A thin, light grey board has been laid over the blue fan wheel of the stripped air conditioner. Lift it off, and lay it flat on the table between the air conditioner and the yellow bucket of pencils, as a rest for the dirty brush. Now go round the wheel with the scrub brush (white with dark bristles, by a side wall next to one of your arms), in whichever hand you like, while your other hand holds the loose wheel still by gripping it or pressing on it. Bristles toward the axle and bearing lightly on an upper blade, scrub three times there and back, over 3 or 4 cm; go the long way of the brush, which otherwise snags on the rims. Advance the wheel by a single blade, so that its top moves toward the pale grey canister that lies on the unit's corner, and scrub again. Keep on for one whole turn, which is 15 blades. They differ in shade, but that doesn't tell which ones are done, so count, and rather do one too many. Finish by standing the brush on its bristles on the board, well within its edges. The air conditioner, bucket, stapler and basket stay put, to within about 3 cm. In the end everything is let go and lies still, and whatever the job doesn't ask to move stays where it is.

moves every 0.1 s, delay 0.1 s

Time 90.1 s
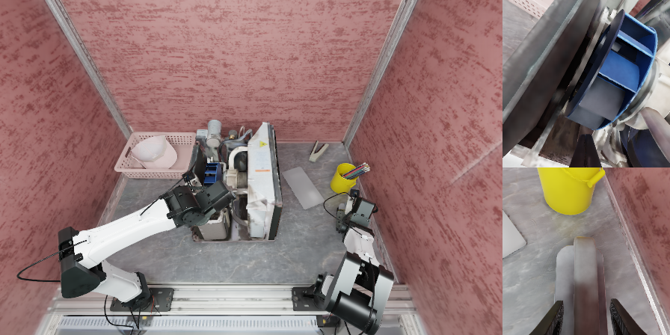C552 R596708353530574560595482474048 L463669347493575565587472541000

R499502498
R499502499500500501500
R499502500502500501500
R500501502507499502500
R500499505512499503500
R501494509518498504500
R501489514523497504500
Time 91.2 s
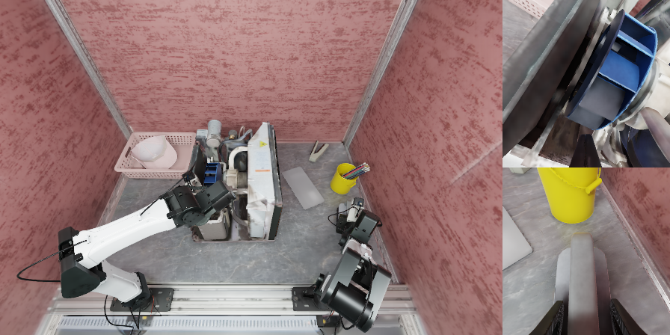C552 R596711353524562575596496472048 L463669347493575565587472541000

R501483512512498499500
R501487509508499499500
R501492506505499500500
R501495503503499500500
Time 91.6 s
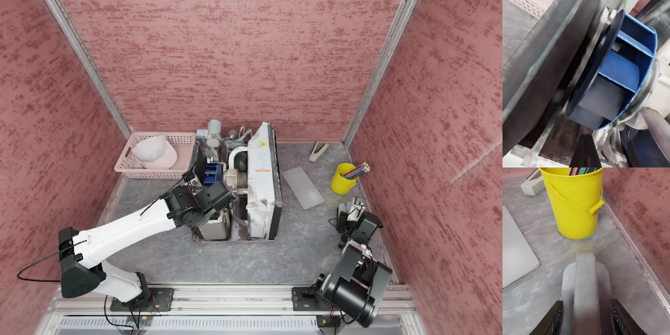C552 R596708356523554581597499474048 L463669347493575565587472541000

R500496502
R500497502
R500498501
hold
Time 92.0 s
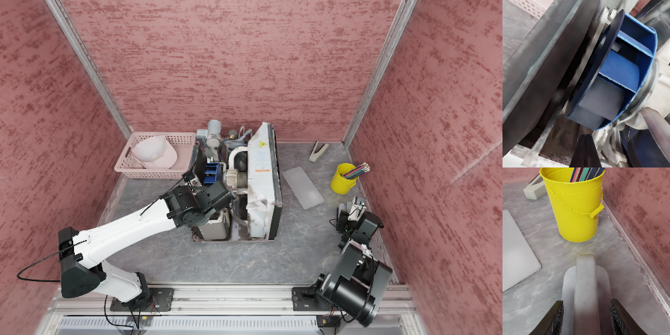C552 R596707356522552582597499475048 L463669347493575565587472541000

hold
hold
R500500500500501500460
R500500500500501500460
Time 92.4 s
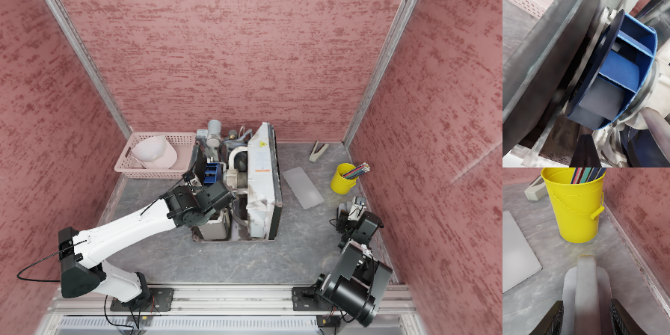C552 R596707356522552583597499475038 L463669347493575565587472541000

R500500500500501500473
R500500500500500500485
R500500500500500500485
R500500500500500500485
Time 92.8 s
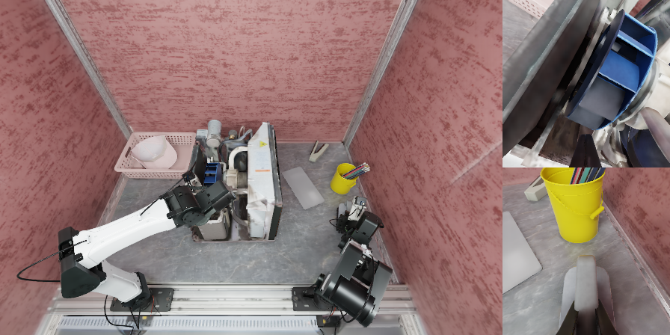C552 R596707356522552583597500474016 L463669347493575565587472541000

R500498500
R499496500
R498491500
R498486500
R498482501
R498479503
R499480504
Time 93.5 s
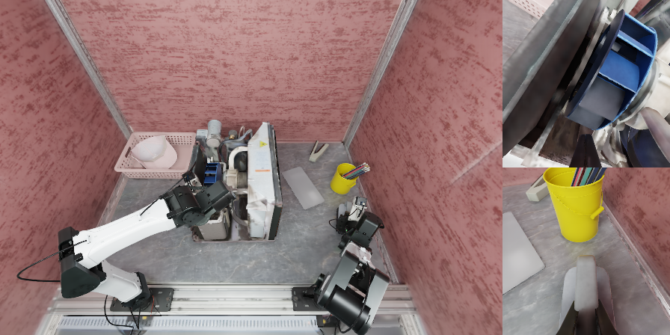C552 R595704355522552582597500474016 L463669347493575565587472541000

R500483504
R501488504
R501490504
R502489505
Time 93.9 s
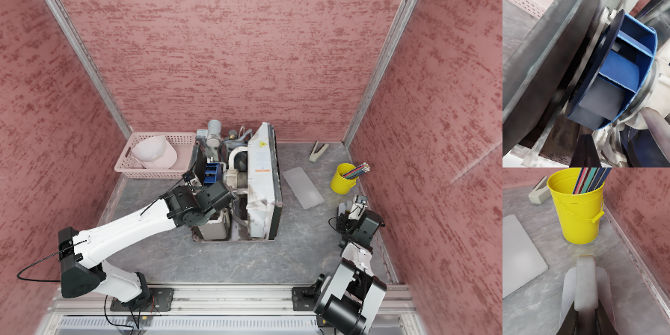C552 R594703355522554582596501474016 L463669347493575565587472541000

R502487506502500498490
R503486507503500497490
R503486507503500497490
R503487506503500498490
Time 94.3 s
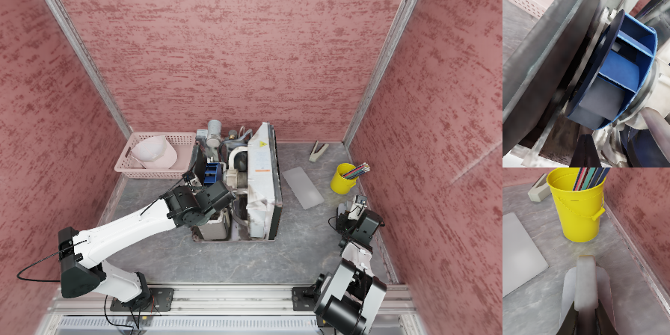C552 R594702355522553582596500474016 L463669347493575565587472541000

R502492504
R500497502
hold
hold
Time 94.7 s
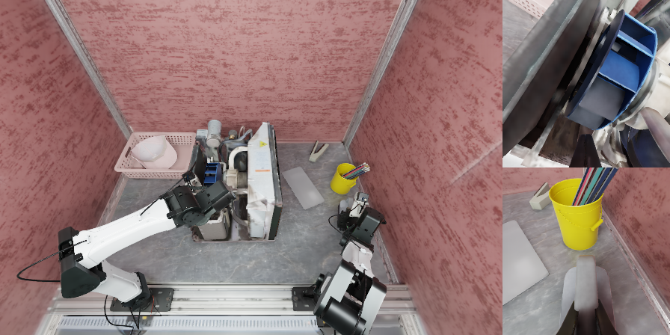C552 R595700356523552583596500474016 L463669347493575565587472541000

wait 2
R497496501500498500490
R494492503501497500490
R486479508502493499490
R480468513504490499490
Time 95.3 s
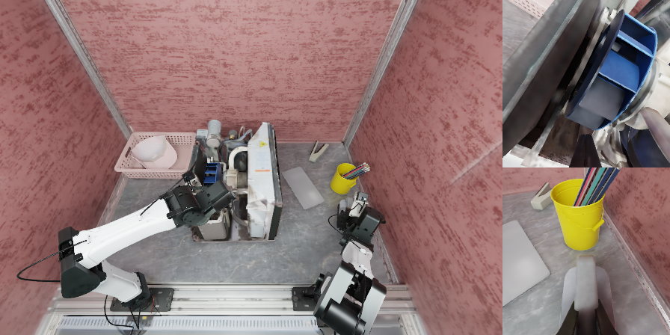C552 R594699357522551583597500475016 L463669347493575565587472541000

R472457517505486499490
R466453517504484500490
R462454516503482501490
R460455513502482501490
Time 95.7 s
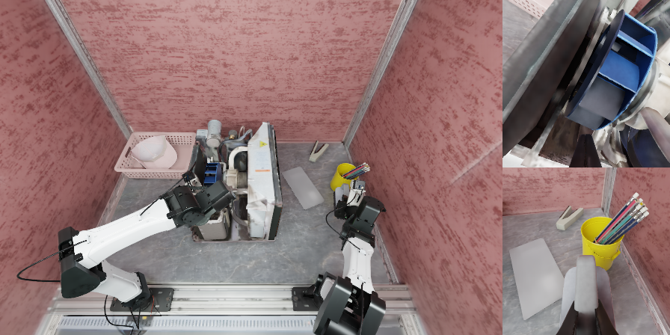C552 R585681364511543590599498489016 L463669347493575565587472541000

R460457511501482502490
R460457509501482501490
R460456508501482501490
R459456507501482500490
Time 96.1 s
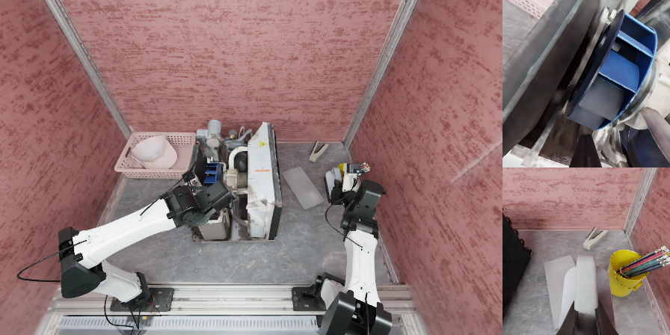C552 R574663369495538592600499506016 L463669347493575565587472541000

R459456506501483500490
R459458506500483500490
R460460506500483500490
R460460505500483500490
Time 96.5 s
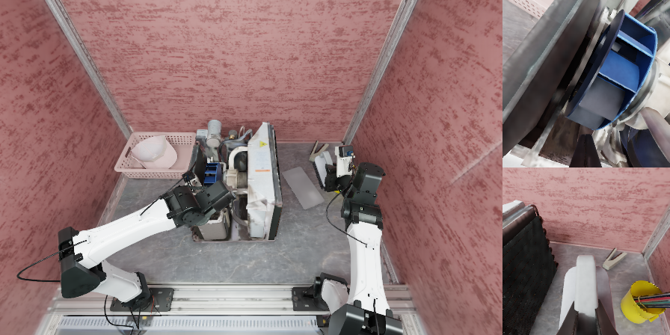C552 R562647371482533592598498520016 L463669347493575565587472541000

R459461504500483500490
R457461503500483500490
R454463503499482500490
R453466502499481500490
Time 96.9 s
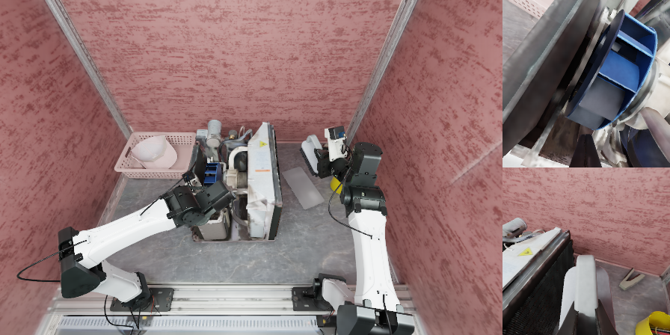C552 R549631373466529589593497536016 L463669347493575565587472541000

R449472501497481501490
R447477500496480501490
R442484500494479501490
R440489500492478501490
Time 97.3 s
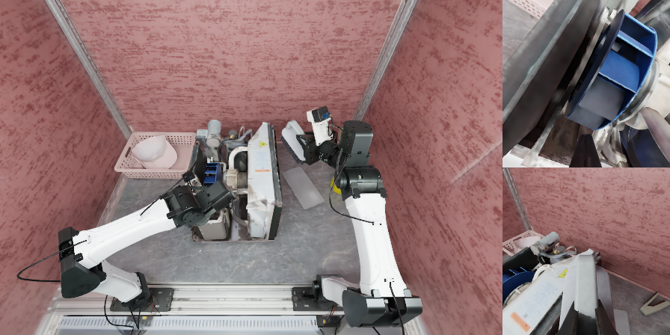C552 R532617374449528581584497554016 L463669347493575565587472541000

R438495499491478501490
R437499497490478501490
R437503496490478501490
R436504495490479501490
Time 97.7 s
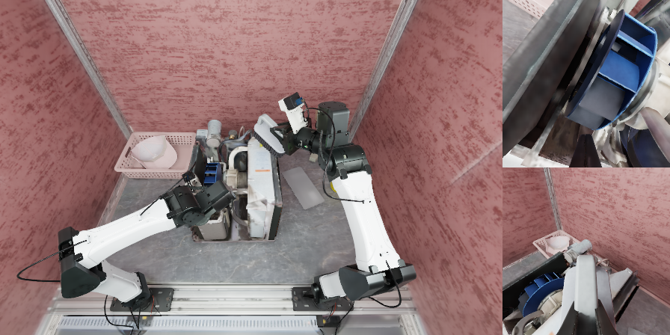C552 R512612374431530566569501572016 L463669347493575565587472541000

R436508495490479501490
R436512495490479500490
R439520496489479499490
R441526496489479499490
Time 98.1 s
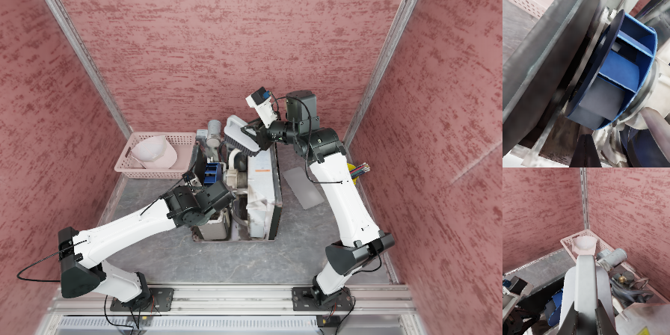C552 R490611373418533547552507585016 L463669347493575565587472541000

R450535497489481497490
R458540497489482495490
R472542500491486493490
R482542502493489492490
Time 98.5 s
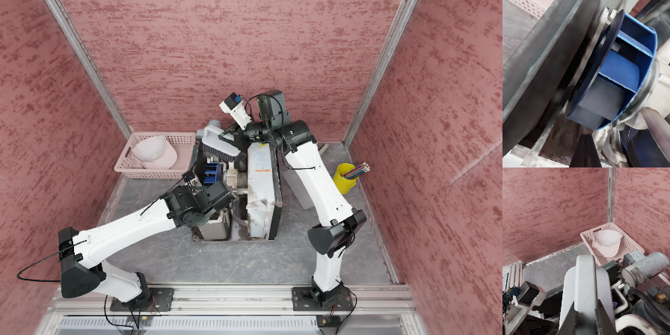C552 R474620374413539529537514592016 L463669347493575565587472541000

R492543502494492491490
R496542504495493491490
R498538504496494491490
R498538505496494491490
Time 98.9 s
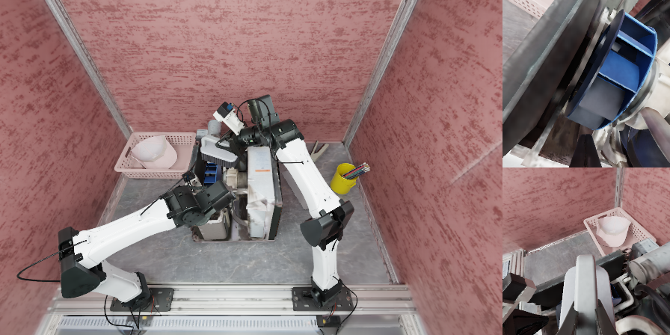C552 R471631375415548522533516593016 L463669347493575565587472541000

R499532504497495493490
R500526503497496494490
R501518501498497496490
R501515501498498497490
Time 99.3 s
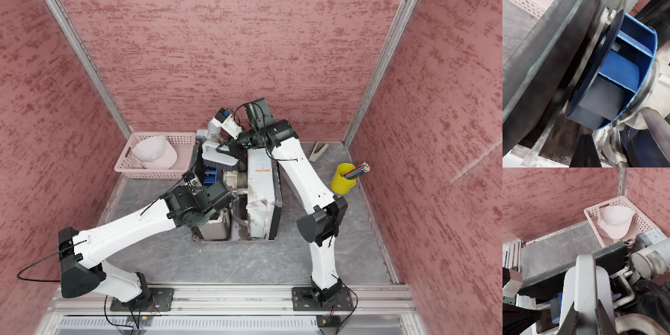C552 R471637376417553519531516594016 L463669347493575565587472541000

R501513502498498497490
R501513502498498497490
R501513502498498498490
R501513502498498498490
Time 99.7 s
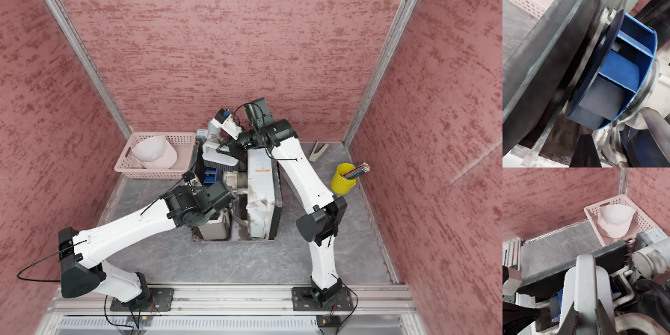C552 R471637376417553518531516594016 L463669347493575565587472541000

R500512501498499498490
R500511500497499498490
R500509500
R500505500
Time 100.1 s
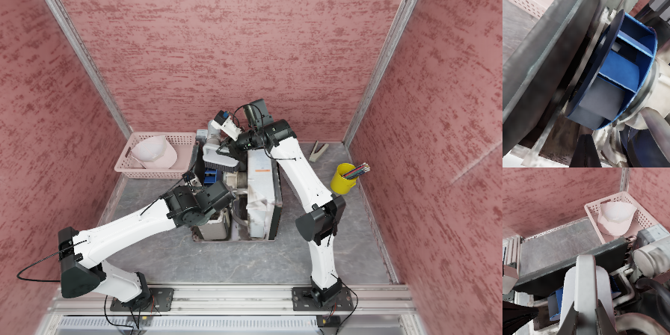C552 R471640377418555517530516594016 L463669347493575565587472541000

hold
R500497499
R500496499
R500496499
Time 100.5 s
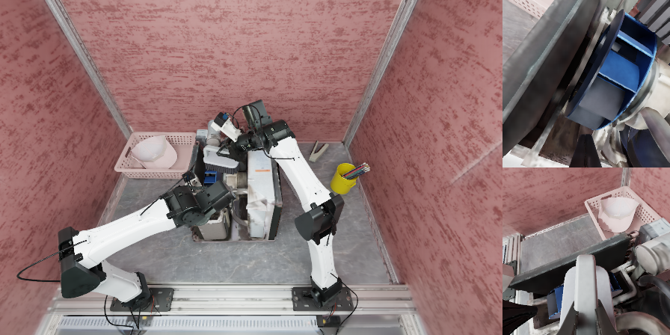C552 R471641377419556516530517594016 L463669347493575565587472541000

R500496499
R500496499
R500496499
R500496499
R500496499
R500496499
R500497500
R500498500
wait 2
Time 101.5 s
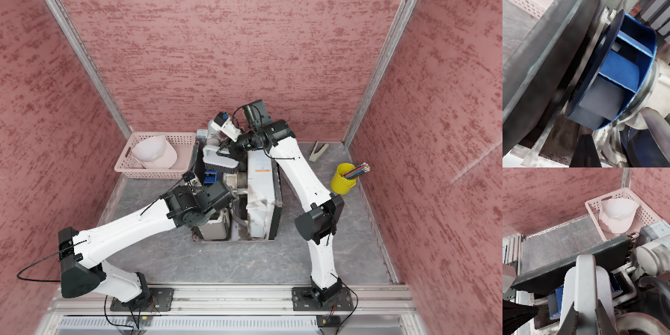C552 R471641376418556516530517594016 L463669347493575565587472541000

hold
R501500499 L499493508501501498500
L499486516502501495500
R501501499 L499482523503499495500
R502502499 L501480526503498494500
R502502498 L504488522502498496500
R503499498 L505500518500498500500
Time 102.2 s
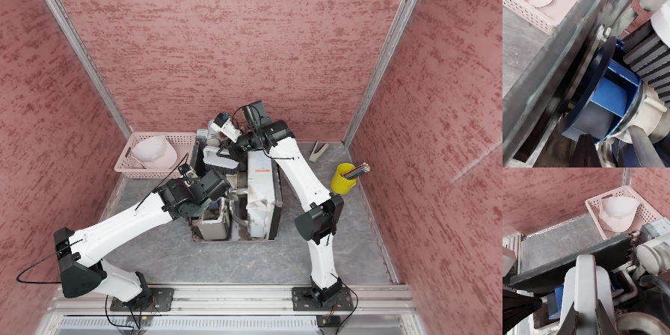C552 R471643377419556515530518594016 L461663353495573568584466543000

R503495497 L505511513498499503500
R504493497 L505513511497500503500
R503492497 L503511509497500502500
R503493498 L502509508498500502500
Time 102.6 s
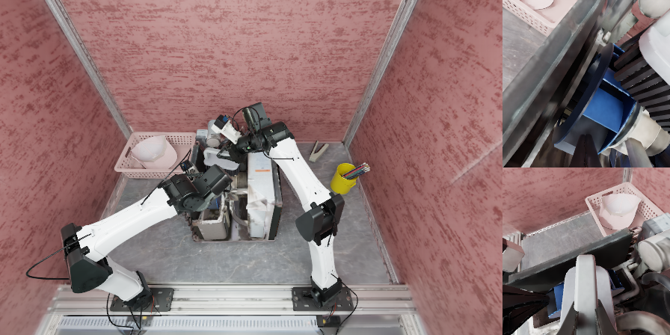C552 R471644376419557515530519594016 L462666357492574566583469545000

R502494499 L503509507
R502494499 L503509507498500502500
R502495499 L503508506
R502496499 L502507505
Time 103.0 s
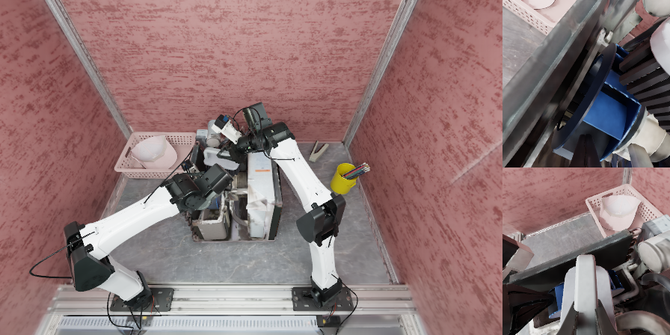C552 R471643376419556515530518594016 L462667357491575566583469546000

R502498500 L502505504
L502504504
L502504504
L502504504
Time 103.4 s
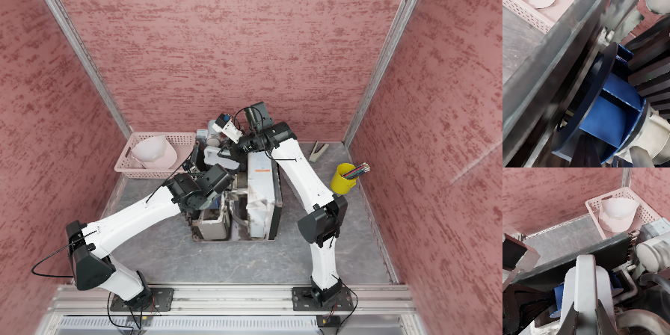C552 R472642376418555516530517594016 L462667358490575566583470546000

L502504503
L502503502
L501503501
L501503501
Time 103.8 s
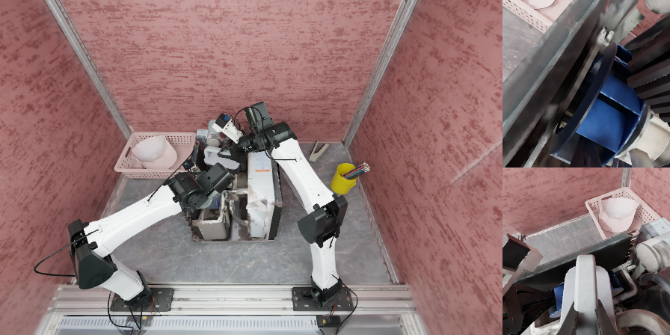C552 R472642376418555516530517594016 L462667358490575565584471546000

L501503501
L501503501
L501503501
L501503501
L501503501
L501503501
L501503501
R499508499 L501504502
R499514498 L500505504499499501500
R500517497 L501505504
R500509496 L501505503
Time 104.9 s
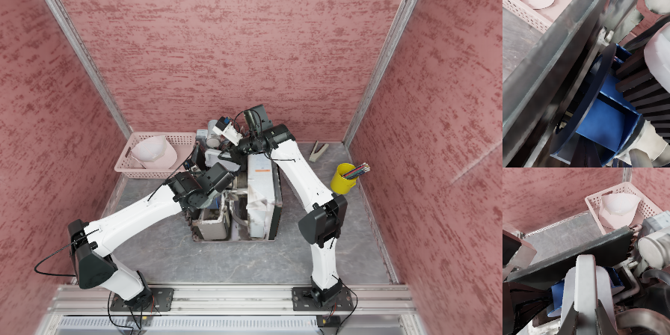C552 R472645376418556515530518594016 L462667359490575565584471546000

R491508499 L500507502
R481508502 L500507502
R473508506 L500507501
R467508509 L500507501
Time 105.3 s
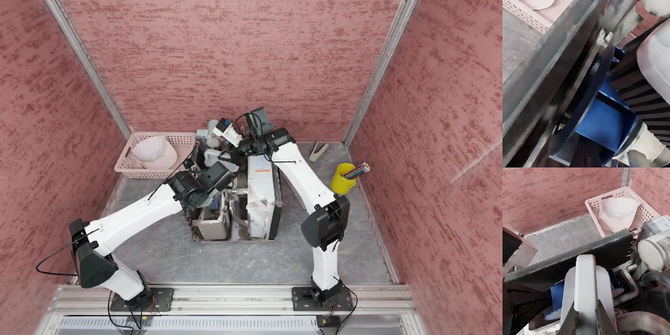C552 R470645376417554516529516594016 L462667359490575565584471546000

R485508505498501498490 L500507502
R506506500498502498490 L500507501
R522505495497503497490 L500507501
R529506491497503497490 L500507502
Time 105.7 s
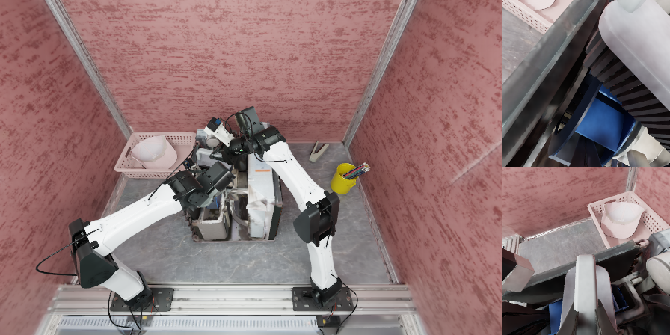C552 R465646377417553515527515595016 L462667359490575565584471546000

R515507494497502497490 L500507501
R496508499497501497490 L500507501
R479508503498500497490 L500507501
R471508507 L500507502
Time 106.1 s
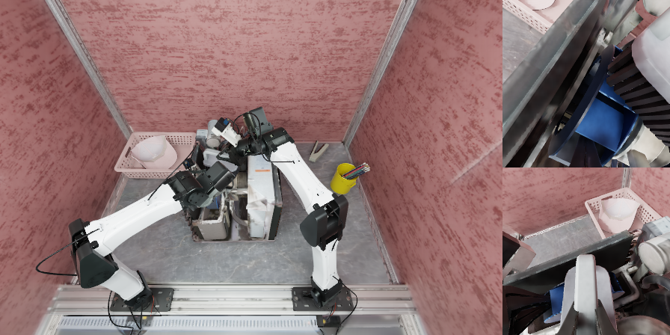C552 R469645377417554516529516594016 L462667359490575565584471546000

R486509502498501497490 L500507501
R506508497497502497490 L500507501
R522506494497503498490 L500507501
R530506490497503498490 L500507501
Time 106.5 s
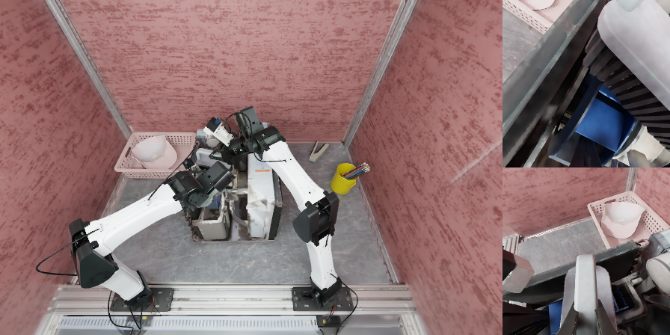C552 R465646377417553515527515595016 L462667359490575565584471546000

R515507495497502497490 L500507501
R495508500497501497490 L500507502
R478508505498500498490 L500507502
R470509508 L500507501
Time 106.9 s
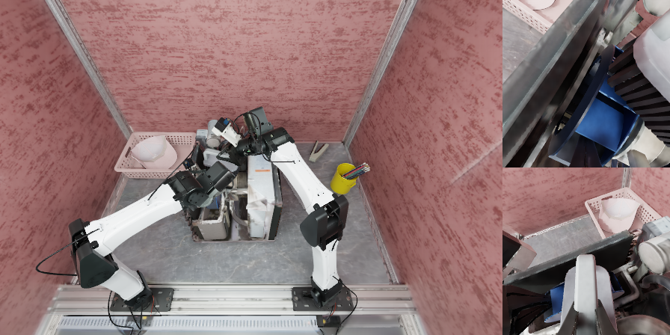C552 R469645376417554516529516594016 L462667359490575565584471546000

R486509502498501497490 L500507501
R505507497497502497490 L500507502
R522505493497503497490 L500507502
R529506489497503497490 L500507501
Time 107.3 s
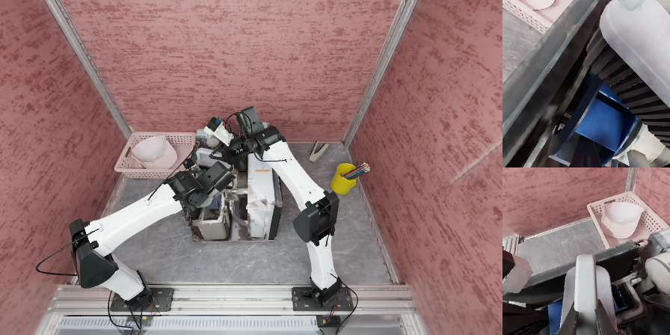C552 R465646377417553515527515595016 L462667359490575565584471546000

R526497492497502497490 L500507501
R516488497497501497490 L500507502
R505489498 L501502499500500499500
R500495498 L502496495501501498500
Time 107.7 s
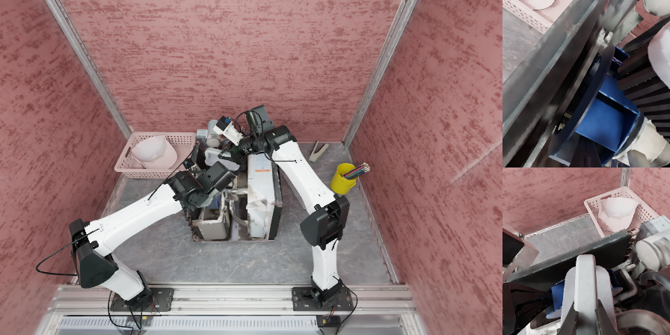C552 R472640376417553518530515594016 L462667359490575565584471546000

R500509497496499498490 L502492491502502497500
R500513498496500497490 L502489487503503496500
R499511500497500498490 L502491478502506496500
R499510501497500498490 L500494470502507497500
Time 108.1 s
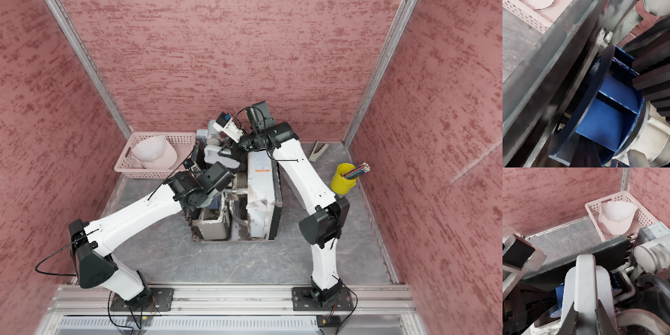C552 R472640375418554517530516594016 L462667359491575565584470546000

R499509501 L499505467499508502500
R499506501 L498515470497507505500
L497512480498505505500
R500497499 L496504487500503503500
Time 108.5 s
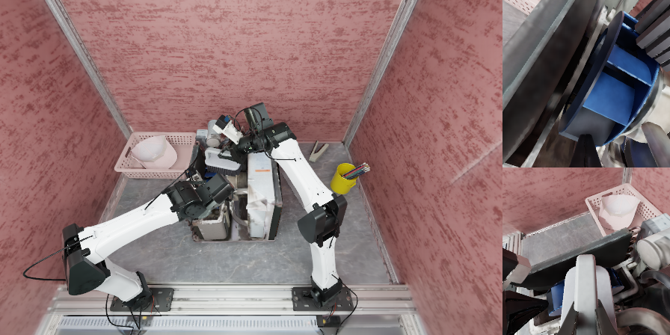C552 R472643376419556515530518594016 L463673350493578563588475540000

R500497499 L496495492
R500497500 L497492493
R500497500 L496492493
R500497500 L496492493
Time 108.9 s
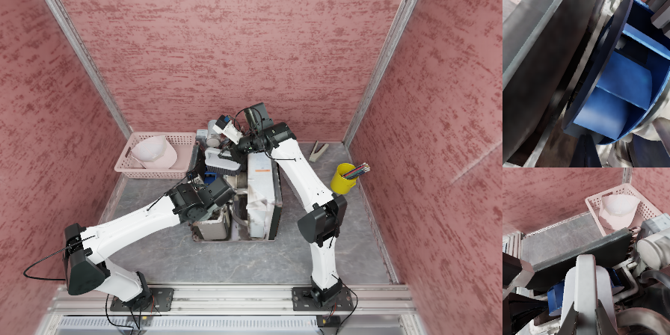C552 R472643376419556515530518594016 L463674350493578562588476540000

R500497500 L496492494
R500497500 L495492496
R500497500 L495495498
R501497500 L495499499
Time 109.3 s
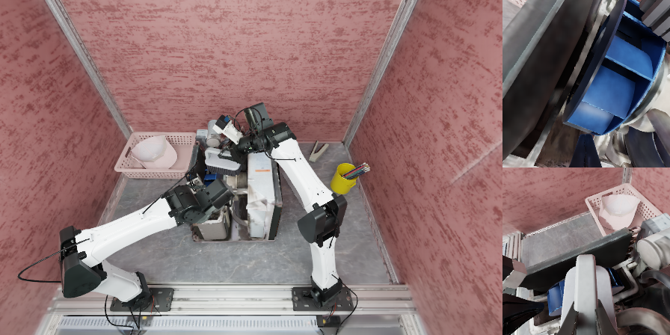C552 R472643376419556515530518594016 L463672348496577563589474538000

R501497500 L497501500
R500497500 L498501500
R500497500
R500497500
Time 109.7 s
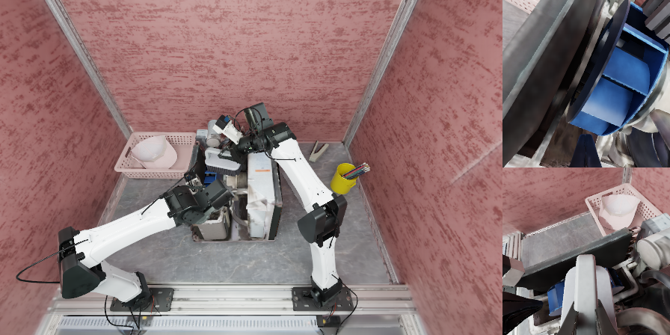C552 R472643376419556515530518594016 L462672348494577564589475538000

R501497500
R501497500
R500497500
R500497500
R500494501 L501501504499499500500
R501490502 L501501507499498500500
